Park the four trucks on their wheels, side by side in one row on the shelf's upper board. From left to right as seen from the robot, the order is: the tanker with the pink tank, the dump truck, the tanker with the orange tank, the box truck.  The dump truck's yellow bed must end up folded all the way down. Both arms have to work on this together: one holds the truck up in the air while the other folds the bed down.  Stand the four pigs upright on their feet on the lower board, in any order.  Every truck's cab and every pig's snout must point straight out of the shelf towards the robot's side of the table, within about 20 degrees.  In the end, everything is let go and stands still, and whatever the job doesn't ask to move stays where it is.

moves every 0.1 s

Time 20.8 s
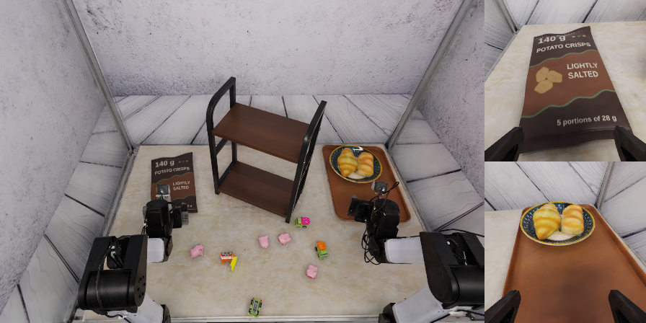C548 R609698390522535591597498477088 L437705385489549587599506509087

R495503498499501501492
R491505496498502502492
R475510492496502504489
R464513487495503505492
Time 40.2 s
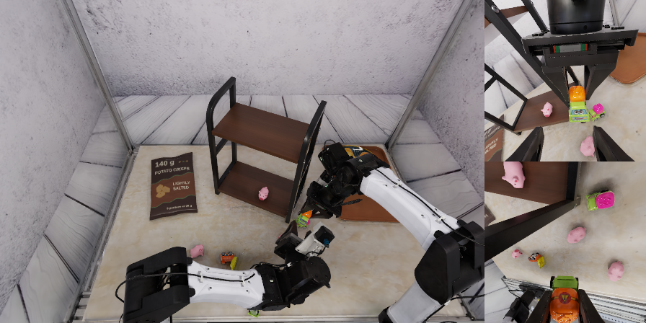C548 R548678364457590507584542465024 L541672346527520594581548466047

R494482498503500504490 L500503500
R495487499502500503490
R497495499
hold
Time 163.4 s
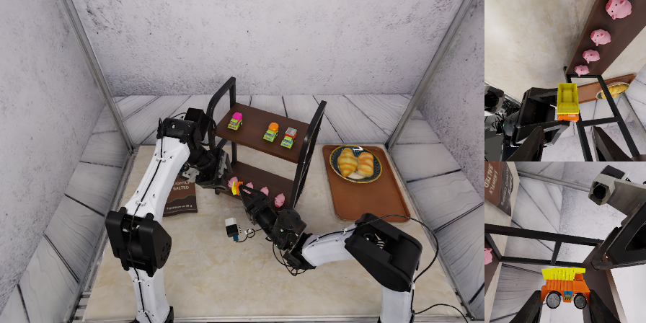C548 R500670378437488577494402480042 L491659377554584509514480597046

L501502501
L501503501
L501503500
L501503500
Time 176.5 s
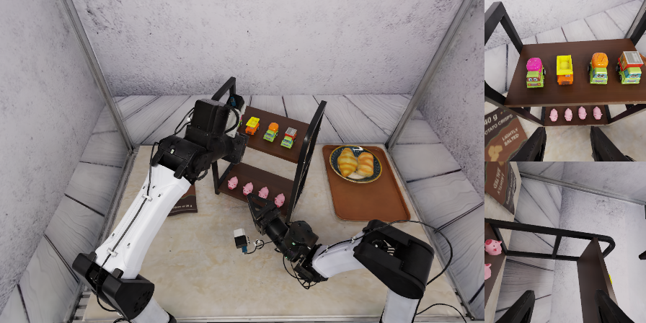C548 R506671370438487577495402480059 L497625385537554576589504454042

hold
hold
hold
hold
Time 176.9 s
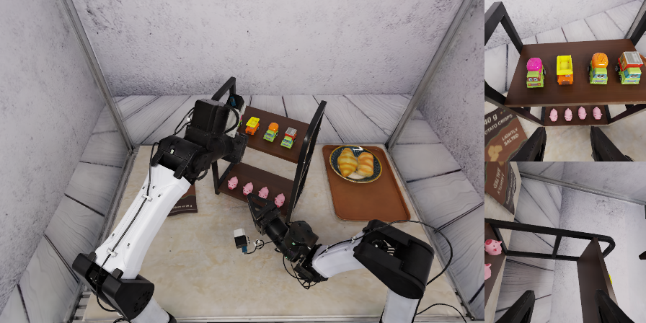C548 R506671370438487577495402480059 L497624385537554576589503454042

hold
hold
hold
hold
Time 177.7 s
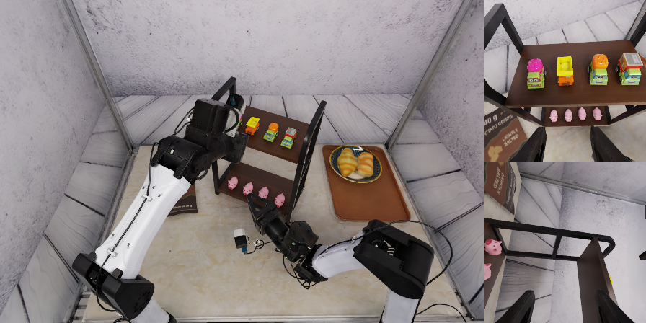C548 R506671370438487577495402480059 L497624385537554576589503455042

done
